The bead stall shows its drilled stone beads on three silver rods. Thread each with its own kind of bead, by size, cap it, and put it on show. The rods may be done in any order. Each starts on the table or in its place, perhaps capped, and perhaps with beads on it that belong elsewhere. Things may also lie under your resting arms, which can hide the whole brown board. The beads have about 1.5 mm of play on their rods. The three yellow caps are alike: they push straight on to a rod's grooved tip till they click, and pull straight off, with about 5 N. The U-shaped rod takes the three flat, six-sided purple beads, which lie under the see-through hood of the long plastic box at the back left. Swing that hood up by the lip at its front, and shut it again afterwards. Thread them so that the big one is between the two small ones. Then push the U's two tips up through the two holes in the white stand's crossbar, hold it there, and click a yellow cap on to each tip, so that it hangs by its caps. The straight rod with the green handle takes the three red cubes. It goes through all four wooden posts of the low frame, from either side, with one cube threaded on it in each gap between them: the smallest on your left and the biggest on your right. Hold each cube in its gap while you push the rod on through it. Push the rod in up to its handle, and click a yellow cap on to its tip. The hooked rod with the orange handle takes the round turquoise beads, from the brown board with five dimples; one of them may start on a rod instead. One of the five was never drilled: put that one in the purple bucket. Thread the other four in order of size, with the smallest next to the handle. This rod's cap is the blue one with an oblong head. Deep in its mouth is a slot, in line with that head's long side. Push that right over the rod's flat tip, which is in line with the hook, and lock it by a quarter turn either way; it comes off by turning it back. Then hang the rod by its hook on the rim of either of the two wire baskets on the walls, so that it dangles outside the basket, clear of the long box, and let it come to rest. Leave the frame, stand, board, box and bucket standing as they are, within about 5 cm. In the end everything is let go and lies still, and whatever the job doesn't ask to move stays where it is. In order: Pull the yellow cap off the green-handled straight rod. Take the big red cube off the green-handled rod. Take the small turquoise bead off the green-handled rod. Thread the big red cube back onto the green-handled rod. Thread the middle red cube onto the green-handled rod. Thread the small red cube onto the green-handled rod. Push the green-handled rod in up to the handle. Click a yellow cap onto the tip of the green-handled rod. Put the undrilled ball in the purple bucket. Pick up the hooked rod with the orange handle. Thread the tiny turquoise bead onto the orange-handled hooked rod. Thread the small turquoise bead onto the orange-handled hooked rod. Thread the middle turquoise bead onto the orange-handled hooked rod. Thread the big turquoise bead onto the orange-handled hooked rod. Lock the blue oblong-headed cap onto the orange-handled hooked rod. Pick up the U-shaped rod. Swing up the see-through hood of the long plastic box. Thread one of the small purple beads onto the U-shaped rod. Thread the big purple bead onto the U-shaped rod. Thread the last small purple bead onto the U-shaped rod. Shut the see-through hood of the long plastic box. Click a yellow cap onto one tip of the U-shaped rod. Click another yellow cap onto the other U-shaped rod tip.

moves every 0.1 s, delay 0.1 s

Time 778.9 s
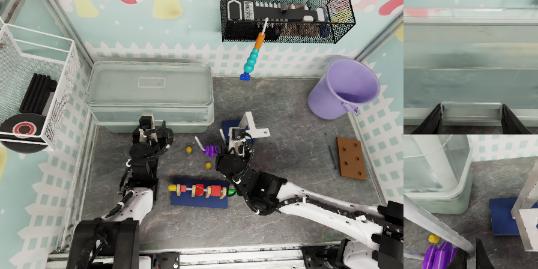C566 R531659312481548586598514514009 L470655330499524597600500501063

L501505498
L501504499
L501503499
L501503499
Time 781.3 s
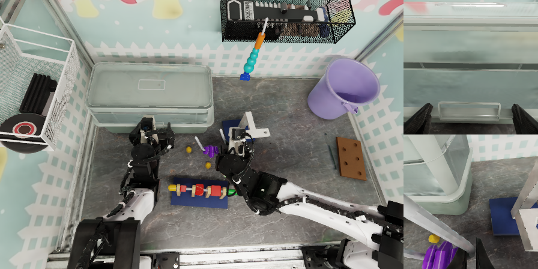C566 R531659312481548586598514514009 L471657329499525597600499501092

R511497491501500501492 L500494491
R522494481501500502492 L500490480
R529491474501500503492 L500487473
R531485474503500506492 L503478475503504500500
R532483477505501509492 L505466483506508501500
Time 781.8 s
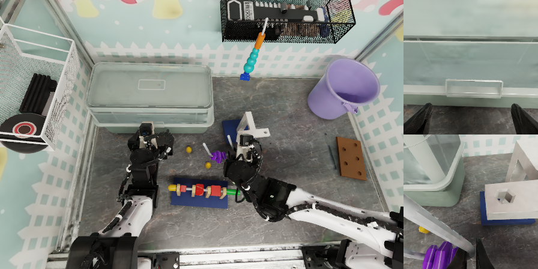C566 R539660307482550585598513514009 L469660322497533594600500503092

R531489478505501509492 L506464487507510501500
R532499481505502509492 L512467488506515503500
R532504485505502510492 L516471490504519504500
R532507487505503510492 L519473491503522505500
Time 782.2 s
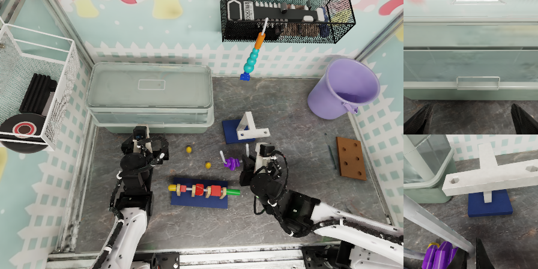C566 R551660300480546587597518513009 L468654317501534594600500499092

R529512493506502511492 L522469493504524505500
R527515500507503513492 L525461496505525505500
R523516504508502514492 L526458497507525505500
R512518514508501516492 L527458496507525505500
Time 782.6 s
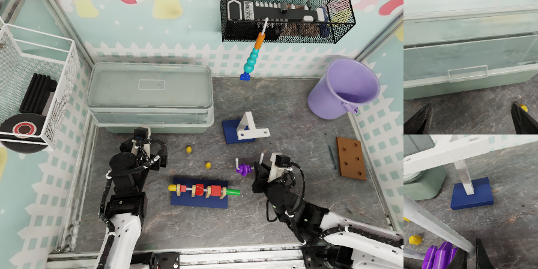C566 R561666297480542588597522511009 L469654314513541590599502485092

R501518525509499517492 L528461493506526506500
R495514528509499517492 L527464494506524505500
R491501529509497514492 L531463492506526505460
R487489530508496511492 L534463490506529506460
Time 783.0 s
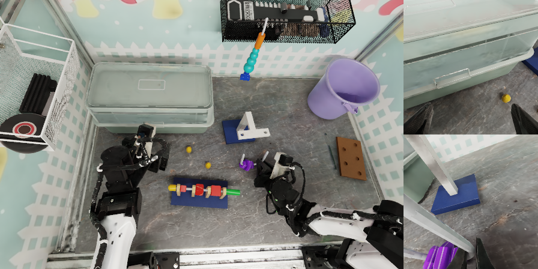C566 R568677304482536591594533506009 L475648311529547583594504465083

R487488522505495507492 L538463488505531506467
R487491513504495504492 L540464487505532506488
R490497502502495501492 L542471486504533506494
R492502499500495500492 L543479486502533505500
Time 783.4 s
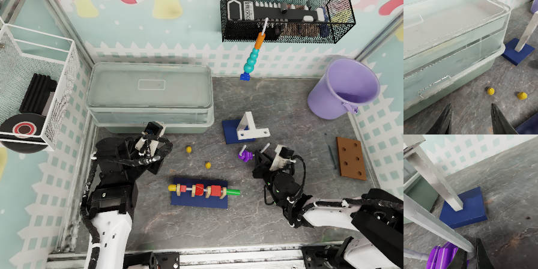C566 R566674310479529593591540508009 L481643308543552574585506447042

R493502499500496500492 L544488486502533505500
R493502499500496500492 L543491486502533504500
R495502499500497500492 L542496487503533504500
R496501499 L540498489503532503500
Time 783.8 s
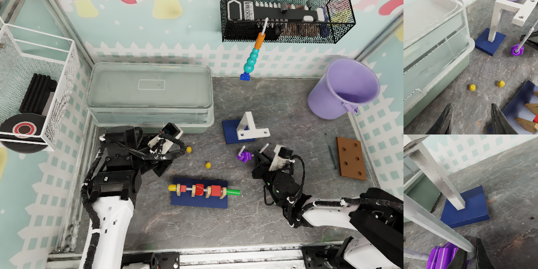C566 R565675310477529593591540510009 L492643304558561553565504424042

R497499500 L538505491503532503500
L537511492504532502500
L534518495504530501500
L531522496505528500500
